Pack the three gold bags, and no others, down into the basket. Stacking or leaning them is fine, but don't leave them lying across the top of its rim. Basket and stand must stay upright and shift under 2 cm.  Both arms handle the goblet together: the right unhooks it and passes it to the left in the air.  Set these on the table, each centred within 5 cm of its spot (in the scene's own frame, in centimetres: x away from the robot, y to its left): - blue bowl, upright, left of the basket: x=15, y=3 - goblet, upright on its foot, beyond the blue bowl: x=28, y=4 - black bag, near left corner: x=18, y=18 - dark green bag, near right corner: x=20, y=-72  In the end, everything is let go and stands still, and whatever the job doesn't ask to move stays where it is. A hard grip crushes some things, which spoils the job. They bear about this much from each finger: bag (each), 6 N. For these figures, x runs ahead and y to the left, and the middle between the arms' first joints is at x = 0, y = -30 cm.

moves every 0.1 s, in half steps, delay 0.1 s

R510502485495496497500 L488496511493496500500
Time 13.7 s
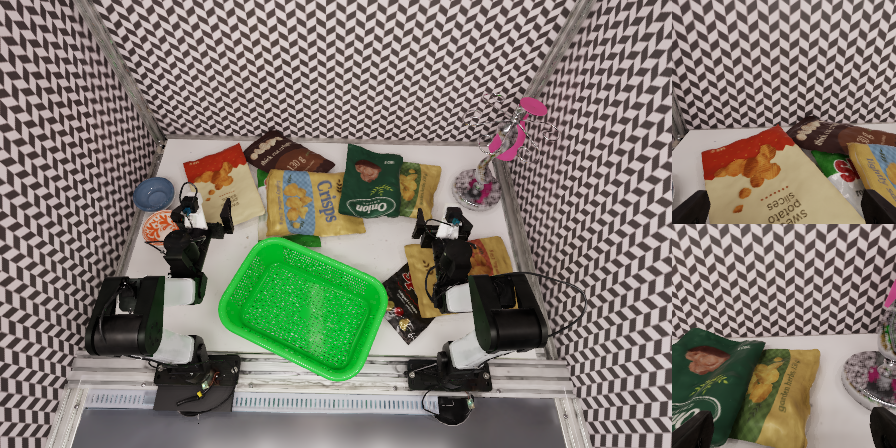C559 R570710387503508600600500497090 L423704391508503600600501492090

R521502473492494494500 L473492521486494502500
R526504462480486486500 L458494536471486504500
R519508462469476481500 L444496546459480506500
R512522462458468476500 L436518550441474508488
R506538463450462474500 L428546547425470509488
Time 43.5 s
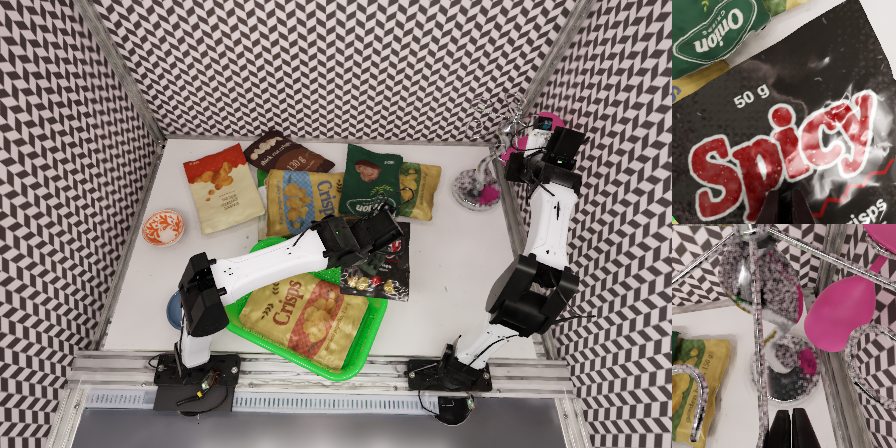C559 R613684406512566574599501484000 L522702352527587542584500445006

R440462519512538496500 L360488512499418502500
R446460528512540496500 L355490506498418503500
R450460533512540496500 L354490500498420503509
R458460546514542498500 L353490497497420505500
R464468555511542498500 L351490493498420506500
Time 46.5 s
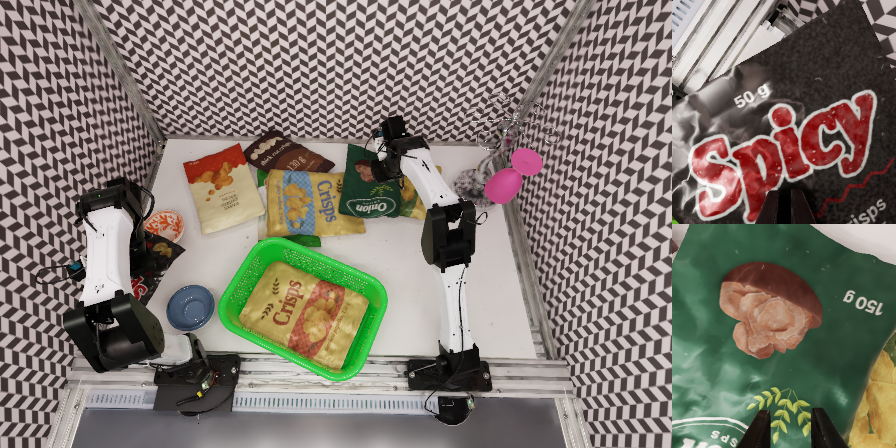C559 R537728426488592537594499534022 L385704338471593479440499580006

R491488496500492503500 L440578468495484494500
R494488498 L467610474495500494500
R494486498 L484630484496504495500
R496488499 L497636493498506496500
R497486500 L497634500
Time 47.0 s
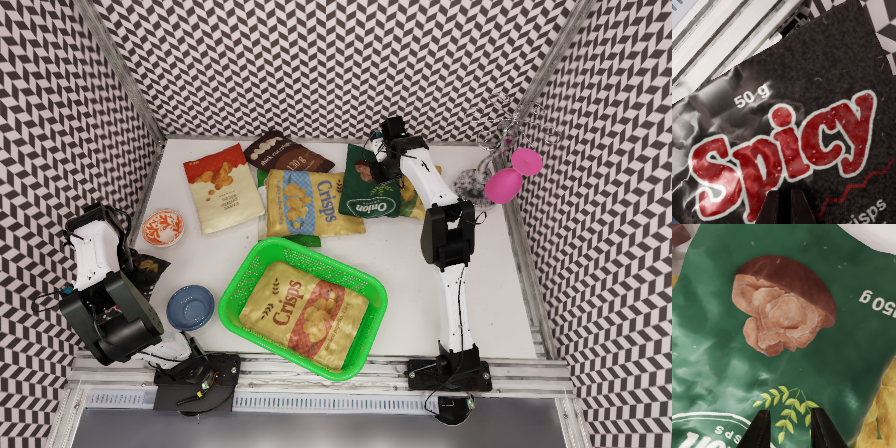C559 R536728426485593535592500538022 L375722332477594474431503572006

R499488502 L496610502
R499488502 L496590502
R499490502 L497566500
R499492502 L501556496
R499492502 L504536488
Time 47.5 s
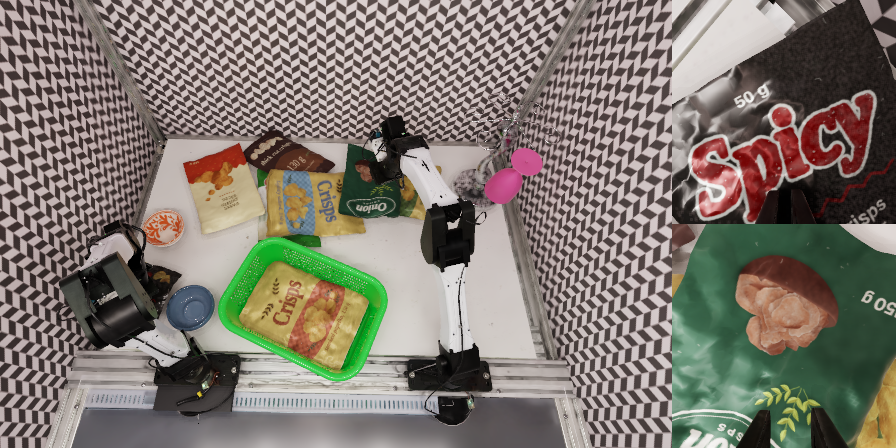C559 R536728426485593535592501539022 L374742334476594476432502573006

R499492502 L507522483
R499492502 L509510480495498497516
R499494502 L512506476493498495516
R500494500 L514506473492498494510
R500496500 L515506471492498494500
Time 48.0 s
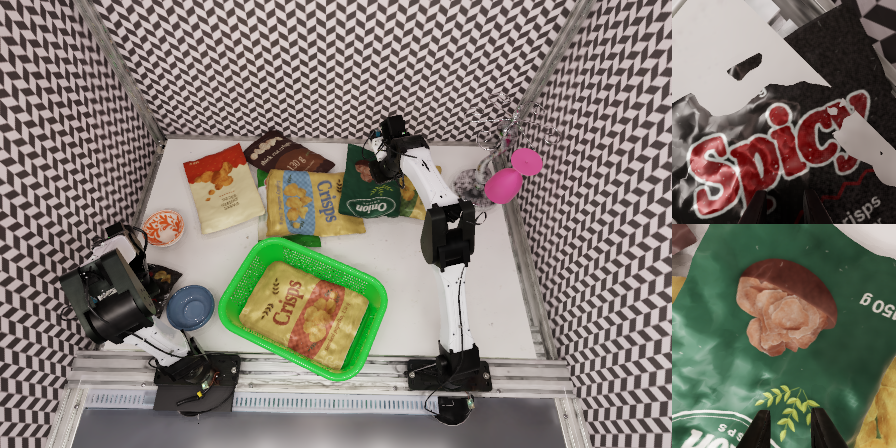C559 R536727426485592535592501539022 L373744336474594478432498573021

L514504473492498494500
L511502481493500495500
L510500485495500497500
L510500485495500497500
L510498485495500497500
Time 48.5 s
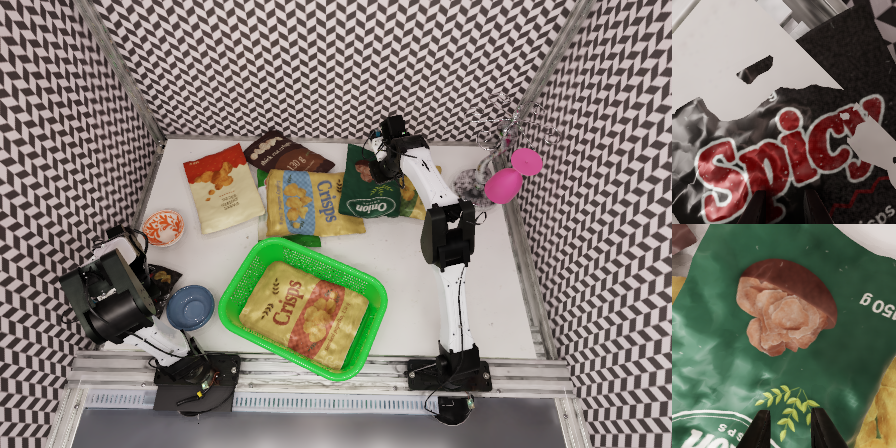C559 R536727426485592535592501539022 L374745334475594477432500573021

L508498489495500497500
L506500492
hold
hold
hold
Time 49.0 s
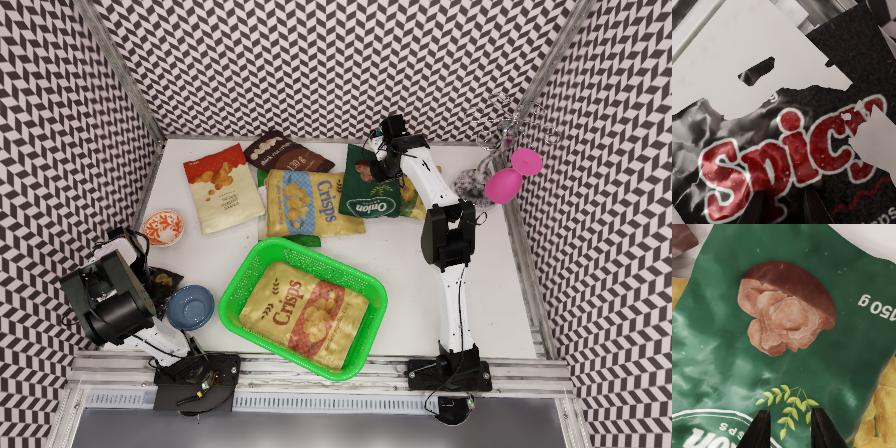C559 R536727426484592536592500539022 L375745332477594474432503573021

L498500503
L498500503
L498500503
L498500503
L498500503
L498500503
L498500503
R494520508503498507500 L498500503
R487536518506498516500 L498500503
R484548523508498520500 L498500503
R483548527510498521500 L498500503
R487534530510500517500 L498500503
R486526527508500513500 L498500503
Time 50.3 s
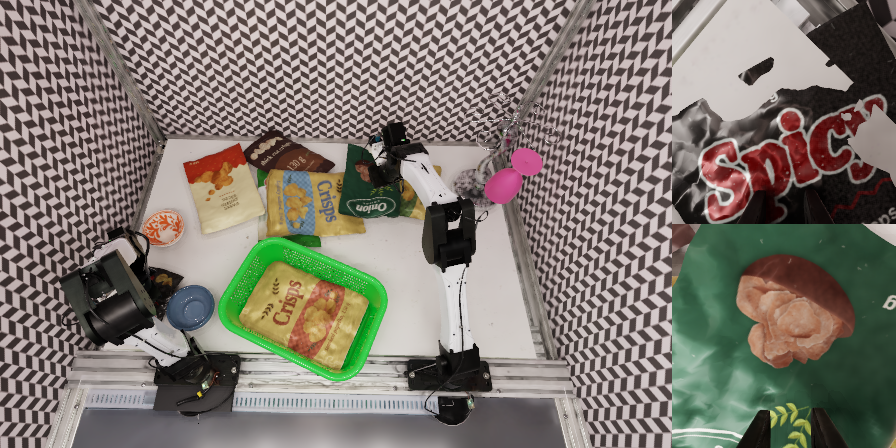C559 R534733427478590537591506540022 L375745332477594474432504573021

R490528522506502509500 L498500503
R491538516501502506500 L498500503
R493548510 L498500503
R494556508 L498500503
R494556505493502503500 L498500503
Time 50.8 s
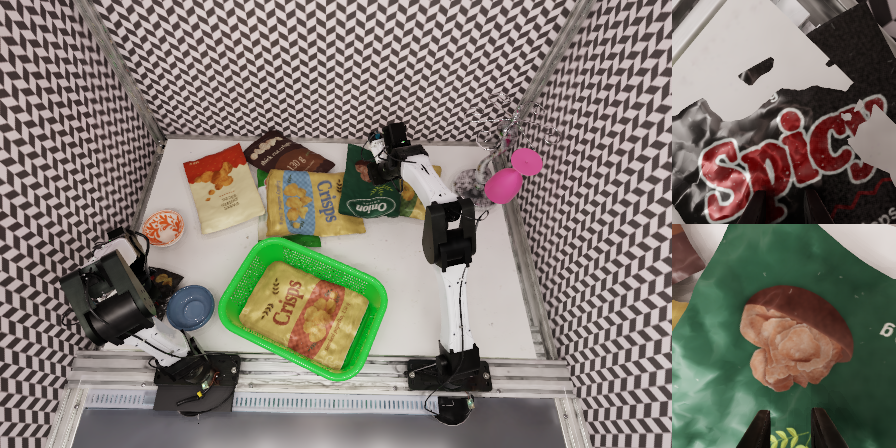C559 R533732430475587542591506541022 L375745332477594474432504573021

R494558501492500501500 L498500503
R496556499492500501500 L498500503
R496552499492500501500 L498500503
R496548499493500503500 L498500503
R496550499493500503500 L498500503
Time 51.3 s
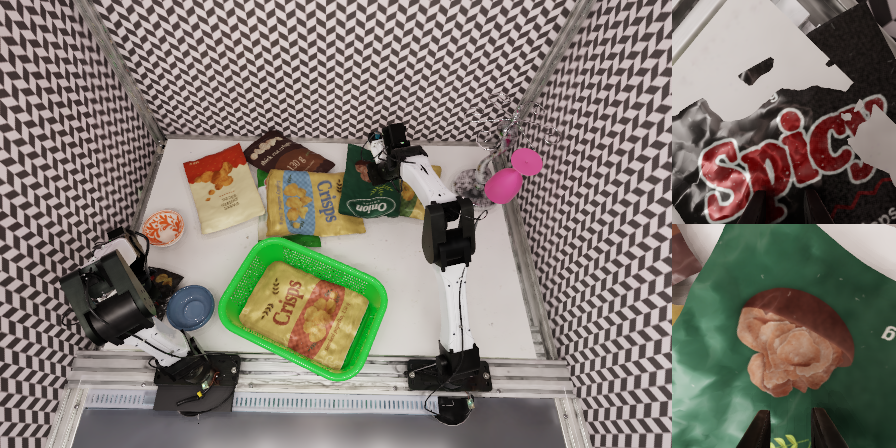C559 R532734431475587542591507541022 L375745332477594474432504573021

R497544498493500503500
R498530496
R500514497
hold
hold
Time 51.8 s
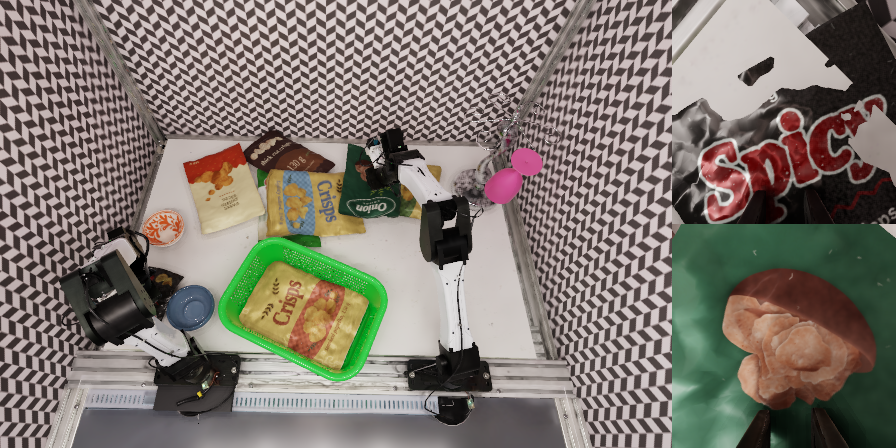C559 R532740431474588539591509541022 L375745332477594474432503573021

hold
hold
hold
R503500500498502499486
R503502500498502499486
R503500500500502497493
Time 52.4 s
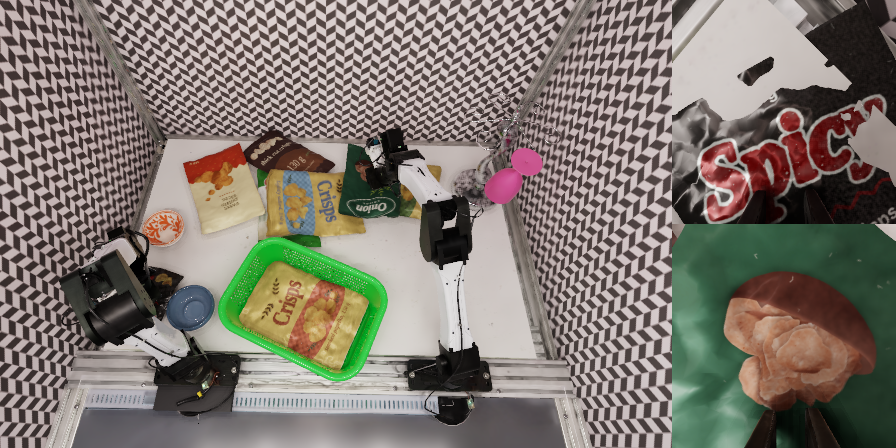C559 R532740431474588540591509540011 L375745332477594474432503573021

hold
hold
hold
R501482498
R501462498
R501426498
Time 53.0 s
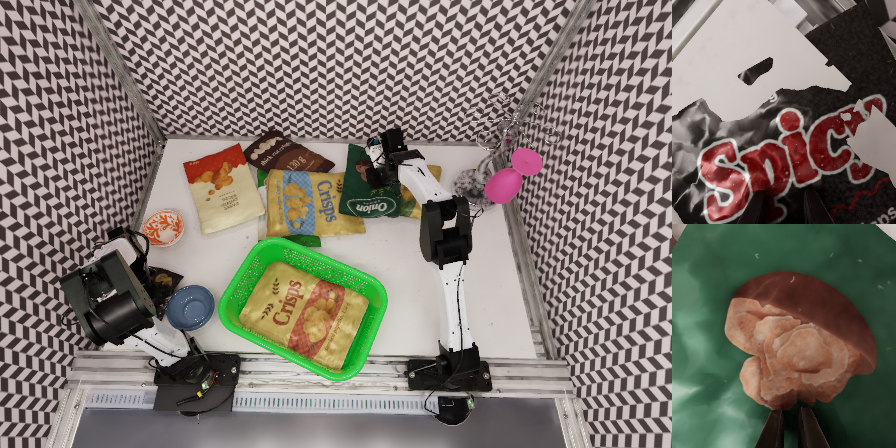C559 R532740431474588539591509540007 L375745332477594475432503573021

R500394503
R499412502
R499448494
R501488484
R502494487
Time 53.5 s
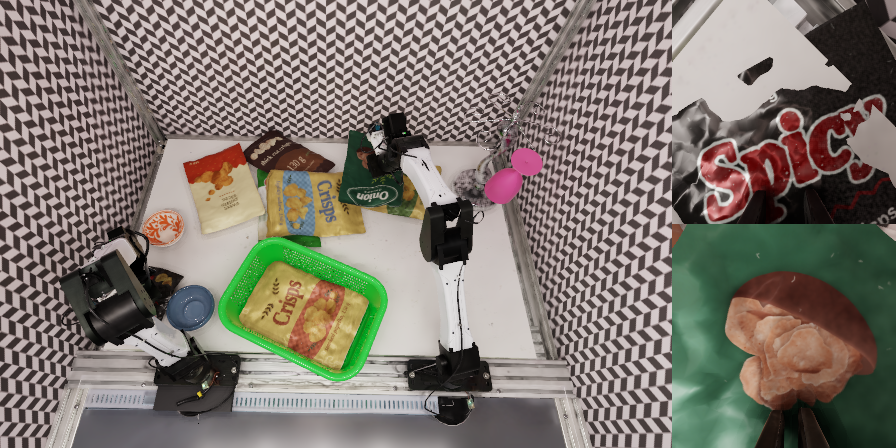C559 R532727432475588541591508540007 L375745332477594475432503573021

R500490493
R500488497
R498488499
R499486502
R499488502
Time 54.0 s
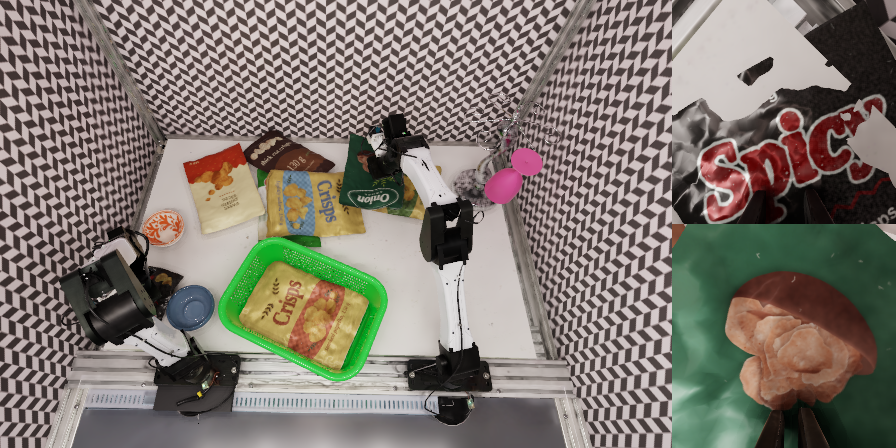C559 R532728431475589539592509539007 L375745332477594475432503573021

R499488502
R499488502
R499488502
R500488503
R500488503
R513482485 L500488500
R525478468502498501500 L499478502
R546480442503496500500 L500470500
R560482435507494500500 L503464495
R576490419507494500500 L506460487
R581494415509492501500 L506454487
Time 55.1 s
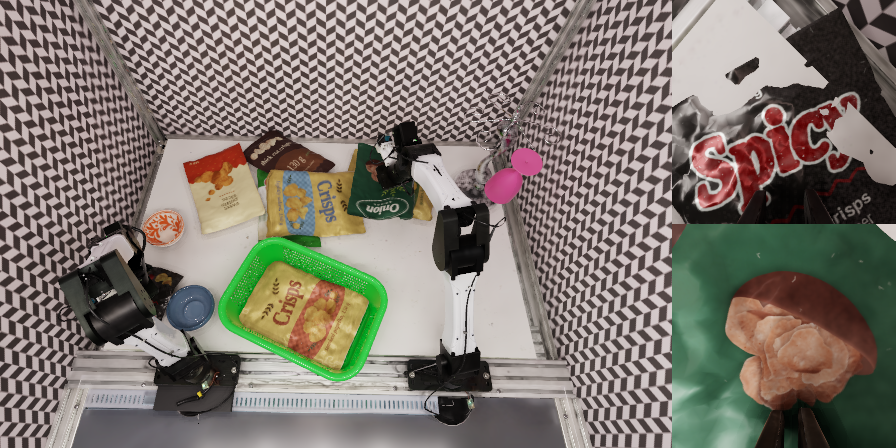C559 R540726418477590536592508539007 L374742334476594476432501573021

R581498408509490501500 L510432492497518498500
R582500404509488501500 L512414496495534497500
R583504399507486500500 L535398512495560497500
R582506396507484500500 L557390527492578497500
R583510395506484499500 L585404542491590496500
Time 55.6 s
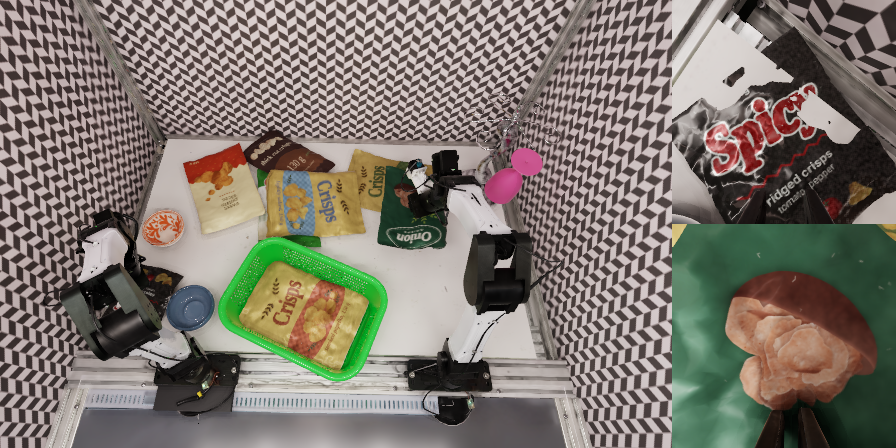C559 R560724395478590537592507539007 L374728339471594483445498584021

R581512391504484498500 L598418549488594496500
R581516388503482500500 L605440552488594496500
R577518386502482501500 L609454554490594498500
R575526379499480502500 L611464558491592499500
R572534372496480502500 L612470563494592498500
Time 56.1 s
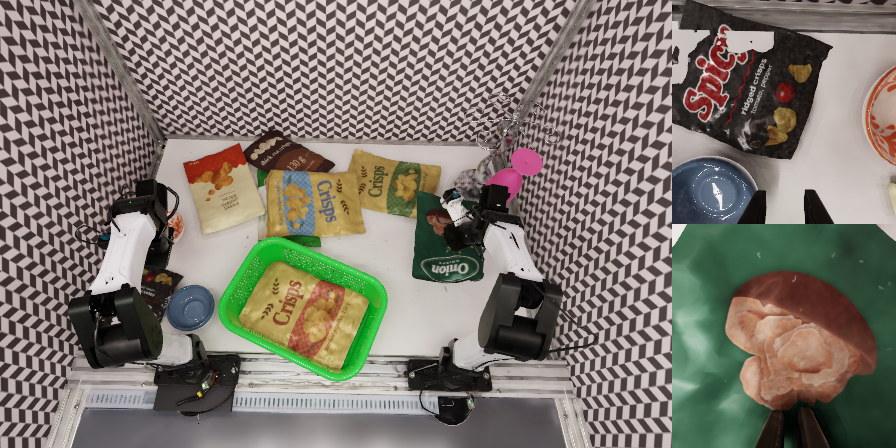C559 R580724373480589541592502540007 L395714354467594501505500600021

R568542372494478501500 L612478571496592499500
R563548371495476504500 L612486573496592499500
R551558385495476504500 L613492579496594499500
R538566397495474507500 L616492586498596499500
R511572432497476508500 L618494590501596498500
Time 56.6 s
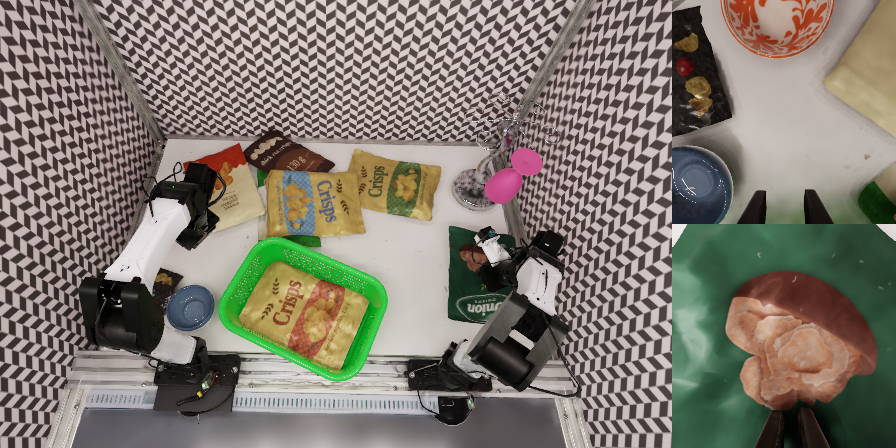C559 R600731350484590540591498541007 L418711368473595517561503579021

R493574458500478510500 L621496589502598497500
R482572480500482510500 L622498590502598497500
R483560493503486510500 L624498591502600497500
R489540502503492510500 L626500593502602497500
R489526502503494510500 L628502589502602497500
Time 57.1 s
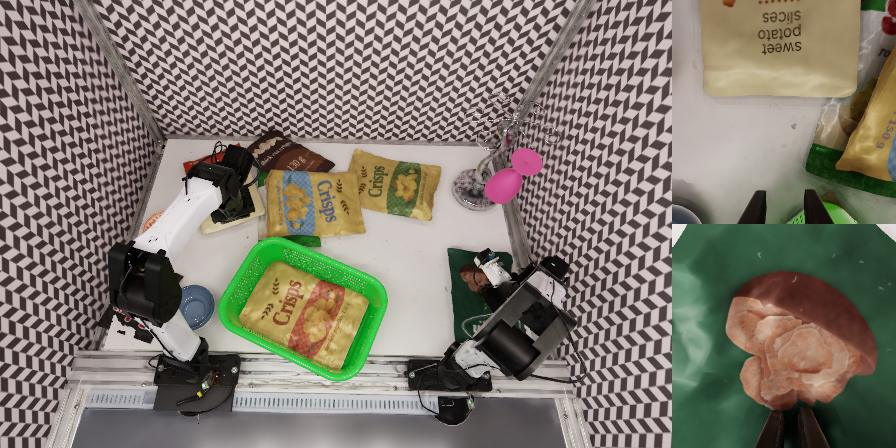C559 R602742342481591537588499548007 L441712384488596526595504531021

R486516500502496511516 L630504586503602495500
R482512495499496512516 L631506584503604495500
R480514493498498513510 L631512582503604495500
R479514492498498513500 L628518575501604496500
R479514492498498513500 L615532559498598499500
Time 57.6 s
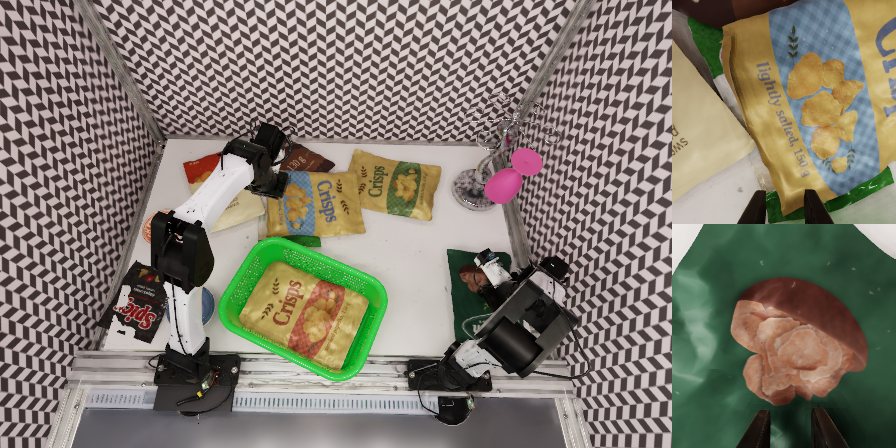C559 R603743343482591538587497549022 L462714401505596529597502477021

R479514492498498513500 L606542544497594498500
R481512492498498510500 L577558519494584498500
R486510492497498508500 L554568503494576498500
R490504493 L532550488494554498500
R493502495 L522524489498534496500
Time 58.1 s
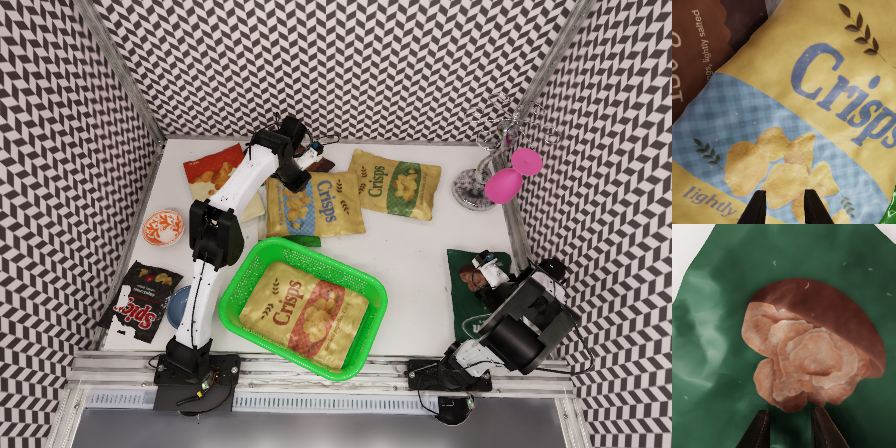C559 R602744343478590538587501550022 L478725413519596520570501428022

R495502497 L519504494499518494500
R496502495 L516500494499510494500
R496502495 L516498494499506494500
R496502495 L516498494499506494500
R498502496 L512500496
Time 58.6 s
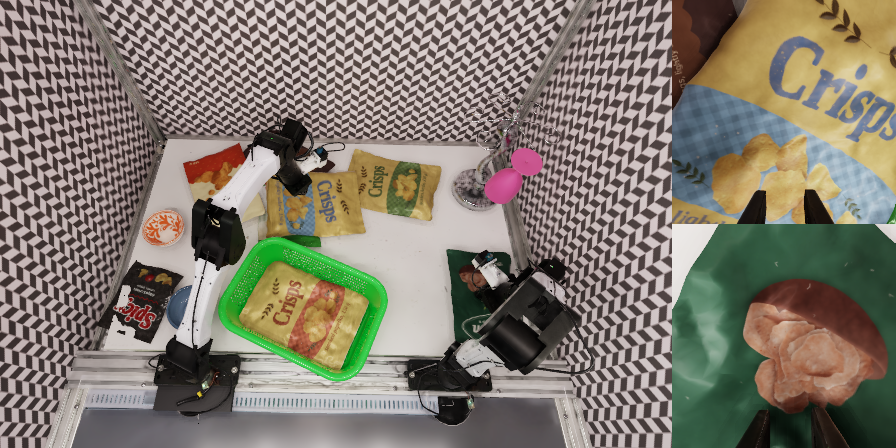C559 R601744343477590538586501550022 L479727412521596517562500422022

R498502496 L508500499
R498502496 L506500499
hold
hold
hold
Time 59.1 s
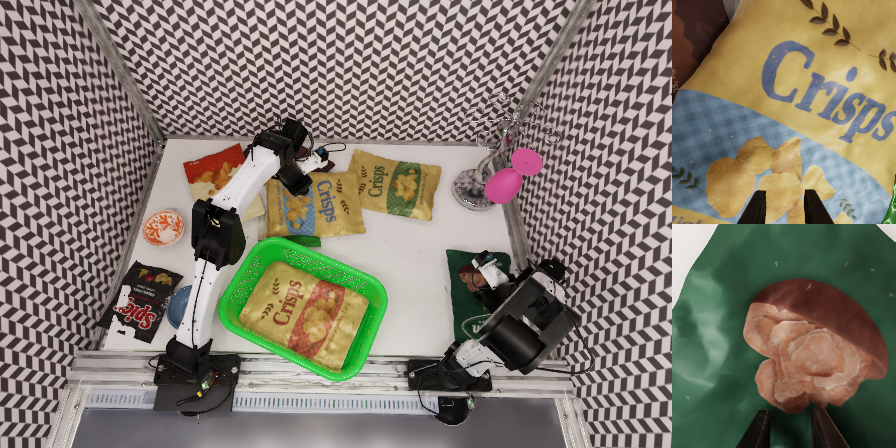C559 R601744343477590538586501550022 L480727411523596517561499421022

R500492500 L509516504511500505500
R500482500 L515530506520500509500
R502472501 L517538507526500511500
R505462506 L517512521535498510500
R514452515503500495500 L511476540538496502500
R521448519507500493500 L505466545533494498500
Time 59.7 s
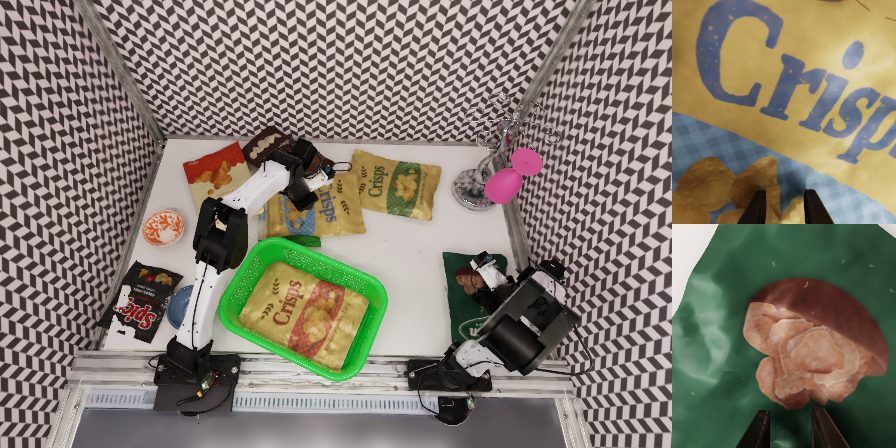C559 R599743341473590534586507550022 L483739408518597519558505419022

R517434521507500493500 L498476538523494499500
R513420524506498492500 L494480525514494500500
R499398536506496492500 L492484521512494501500
R482384543506494492500 L493490517509494501500
R444394556503494495500 L491494516508494503500
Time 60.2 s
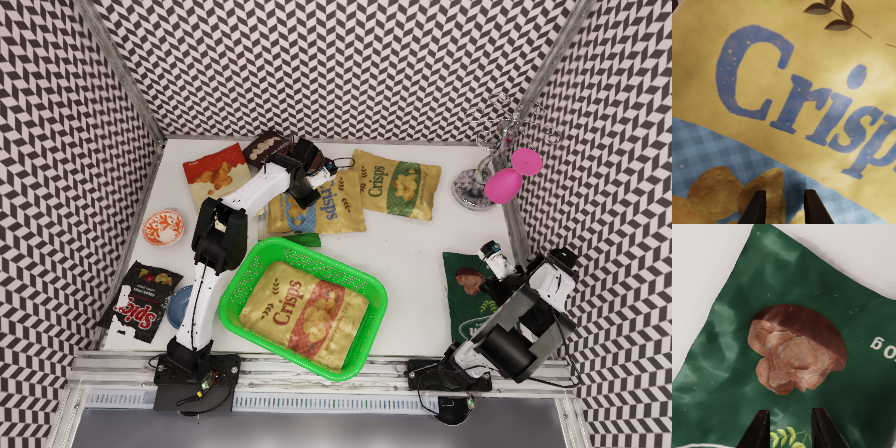C559 R600731344474590535585504552022 L485739412520594527558511419022

R419408560501496496500 L491500516506494502500
R396436569500498497500 L490504515506494502500
R391454575501502496500 L490508515505494503500
R397468589502506494500 L489510512505494503500
R402472605507510493500 L489510509502494504500
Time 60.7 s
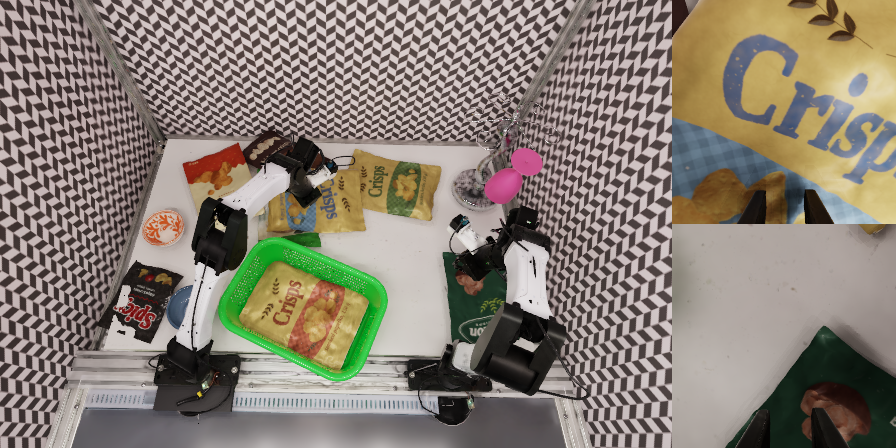C559 R578719354469591528577507563022 L485738413521594529558512420022

R417472632510512492500 L487512508502494504500
R425476650515512493500 L488512506501494506500
R442474670516510494500 L488512506501494506500
R454474678519508494500 L488512506501494506500
R473472681519506497500 L488510506502494504500
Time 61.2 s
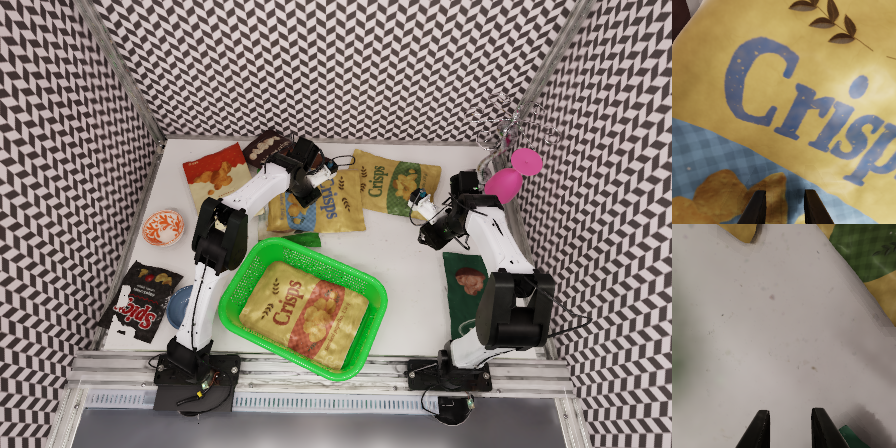C559 R560720374471593522576508565022 L485738413520593529559512420022

R484472679519502497500 L490508503
R494476666517498497500 L493506503
R497480651512496496500 L493506500
R496492631510494497500 L494504498
R498500618508494496500 L494504498
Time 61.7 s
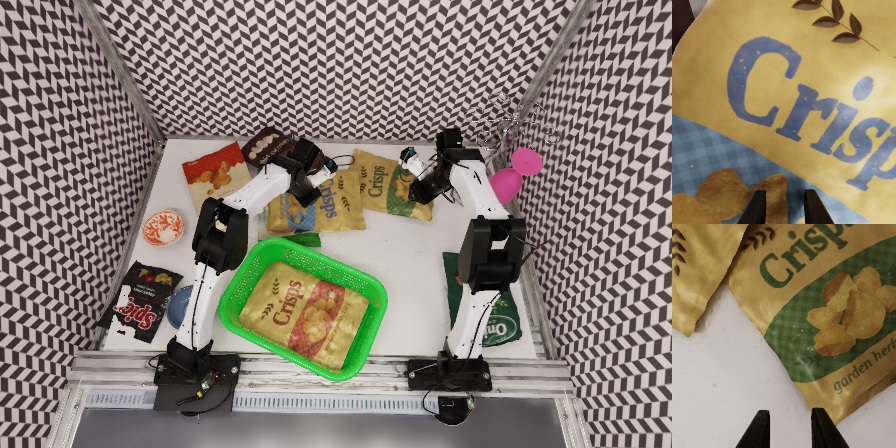C559 R557719407471592526575505565022 L485739414519593531560514421022

R497520603507492497500 L495502497
R492534595507492497500 L495502497
R488550570507492497500 L495502497
R484560550507492497500 L495500497
R490536532508494499500 L495500497
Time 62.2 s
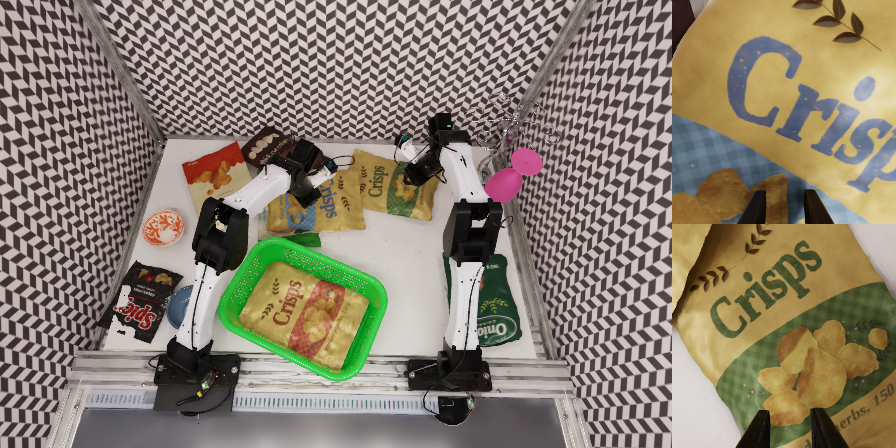C559 R557728423471593524573505568022 L485739414519593531560514421022

R490508532513496499500 L495500497
R490494532516498499500 L495500497
R489490529516498499500 L495500497
R489490529516498499500 L495500497
R489488529516498499500 L497500498
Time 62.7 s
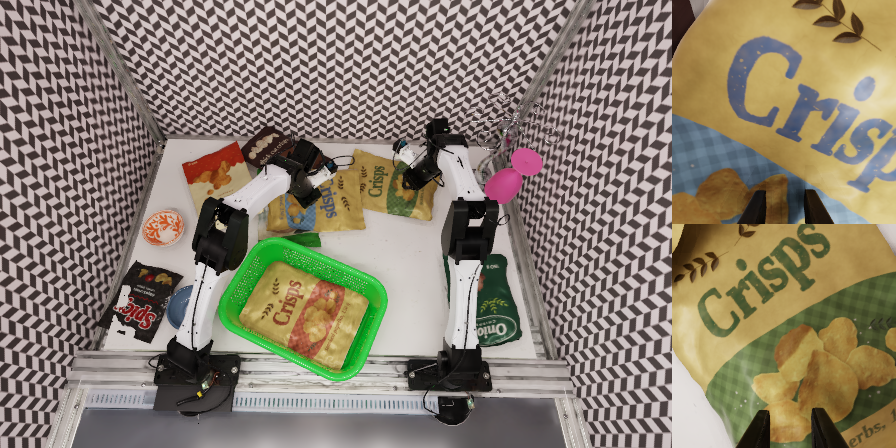C559 R557733423471593522572506569022 L485739414519593531560514421022

R492486526513498499500 L497500498
R493488520510498500500 L497500498
R496490512506500499500
R501492508
R501492506
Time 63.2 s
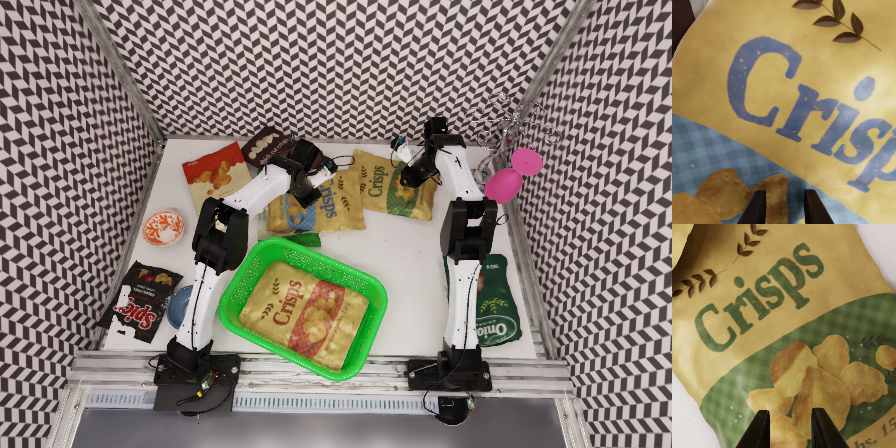C559 R555732426471592526572503570022 L485739414519593531560514421022

R500494503
R502496501
hold
R500502497
R501504496
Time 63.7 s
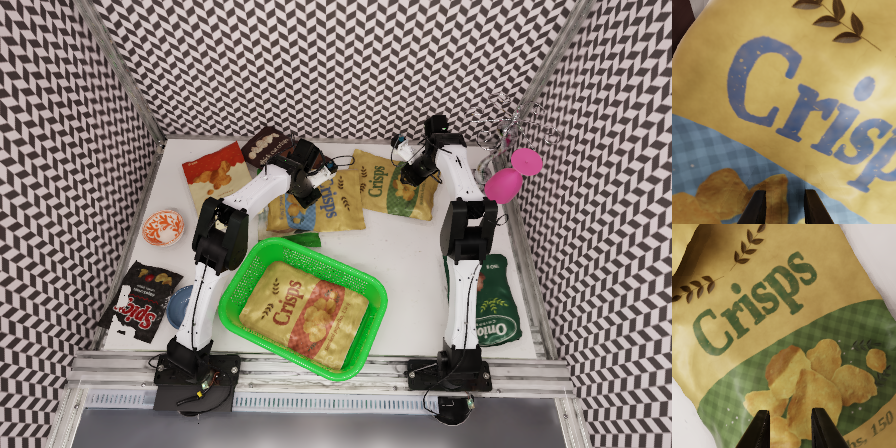C559 R556731427472592528572501570022 L485739414519593531560514421022

R501504496
R501504496
R501504496
R501504496
R501504496
R500504497
R500504497
R500504497 L501484506497504498500
L510466510495508494500
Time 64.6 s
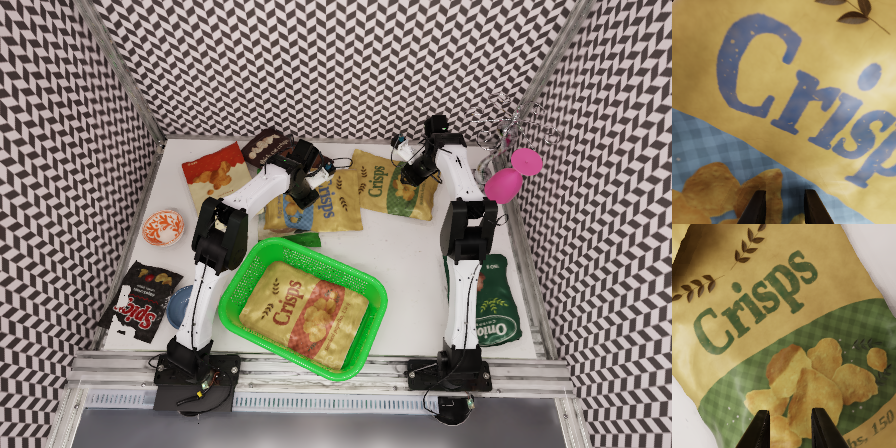C559 R556731427472592527572501570022 L482740413515595529560514422022

L512466521496508492500
L514474525497510490500
L519492515497510490500
L523504509497510490500
L529508503497510490500
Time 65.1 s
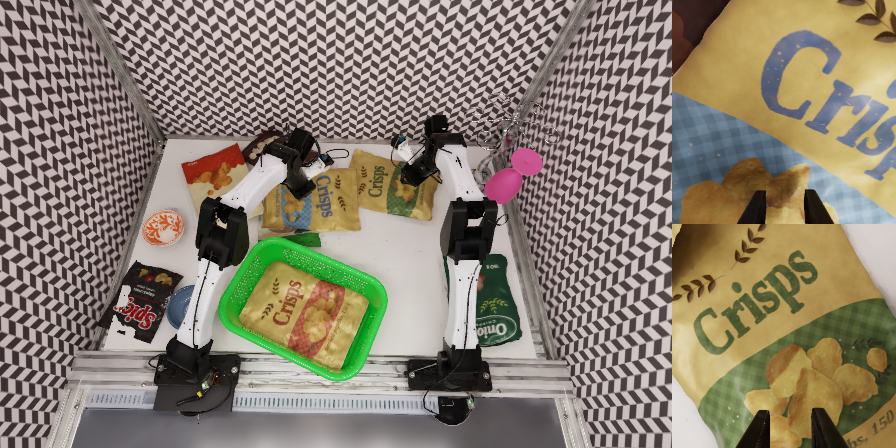C559 R556731427472592527572501570022 L479736417513595527561514422022

L534504507501510488500
L536500511505508486500
L536500511505508486500
L535502512505508486500
L537506514505508486500
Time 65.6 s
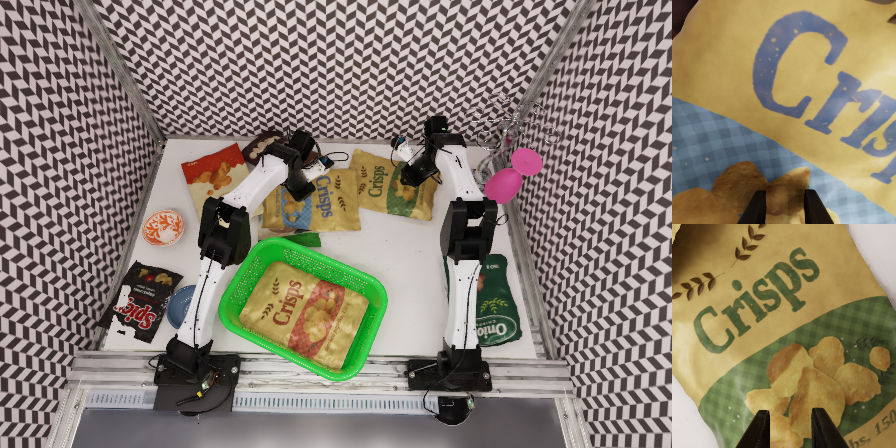C559 R556731426472592527572502570022 L479739417512596524560512421022

L537508514505508486500
L536510515505508486500
L536504515506508485500
L536498515506508485500
L537498514508508486500
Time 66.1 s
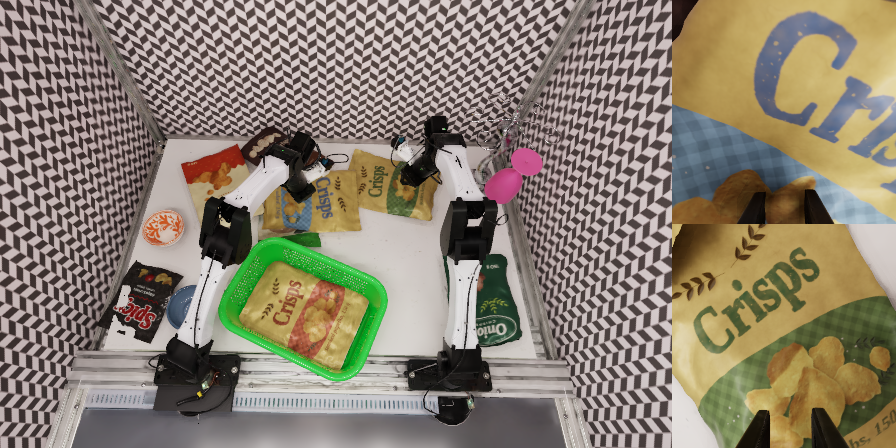C559 R556731426472592527572502570022 L479740417512597523560512421022

L537498514508508486500
L537498514508508486500
L535498512506508485500
L532500510505508486500
L525502506503506492500
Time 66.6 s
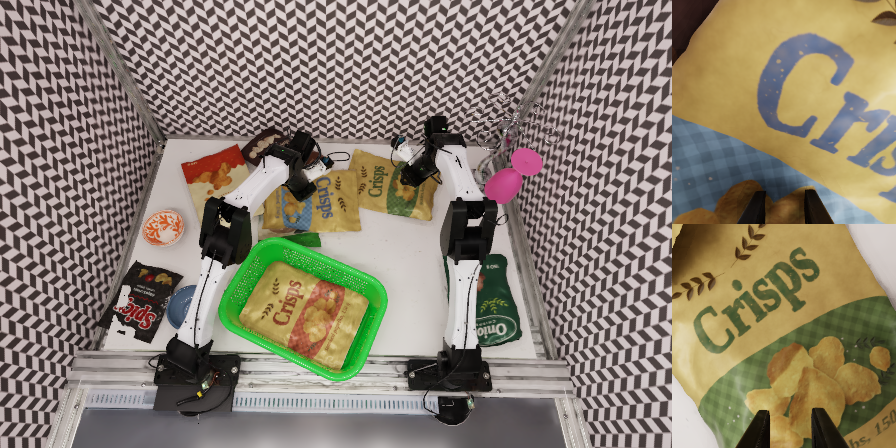C559 R556731426472592527572502570022 L480740418514596525560512421022

L516502501501504496500
L507502500
L506498499
hold
hold
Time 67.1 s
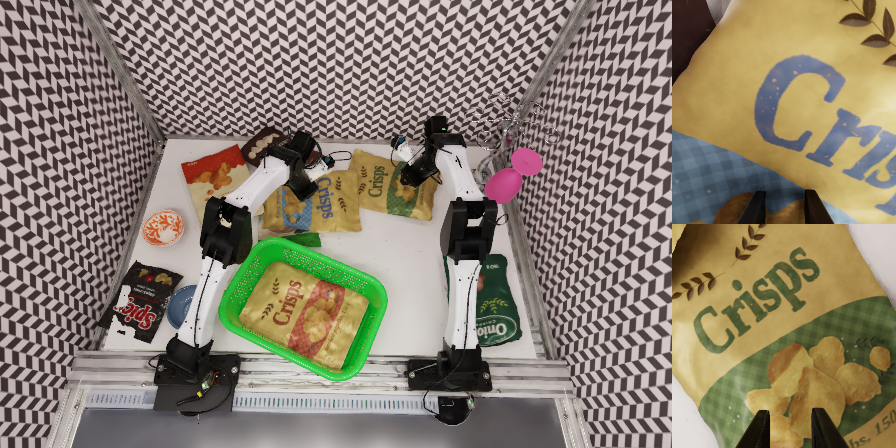C559 R556731426472592527572502570022 L482740419519595526559510420022

hold
R490516508502498497500 L501500498500500500485
R478534514 L501502498500500500485
R472548519502498494500 L500502497500500500493
R473560521502500494500
R485554519502502494500
